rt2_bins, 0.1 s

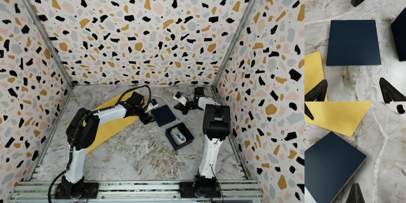R 482 -228 64, 33 72 -61, 91 -43 -1, 0. L 408 -57 75, 28 -62 -73, -90 -43 1, 83. Camera -145 -44 875, 64 -3 -77, -1 -100 2

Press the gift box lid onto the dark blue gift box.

0 128 128 128 128 128 128 255 128 128 128 128 128 128 27
